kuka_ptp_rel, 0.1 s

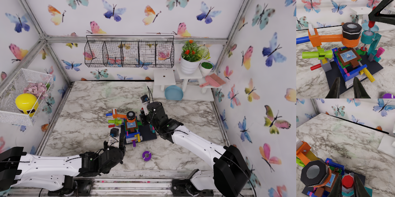R joints 41 77 53 -6 8 5, 329 -55 224, 74 45 -49, 51 -86 -1, 17. L joints -76 71 31 2 -56 -33, 203 57 171, 91 -23 -34, -25 -97 0, 24. Camera -125 -75 881, 63 -1 -77, 0 -100 1

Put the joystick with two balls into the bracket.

R: PTP_REL {A1 0.05, A2 -0.07, A3 -0.23, A4 0.45, A5 0.09, A6 0.03}
R: GRIP(31.6)
L: GRIP(24.9)
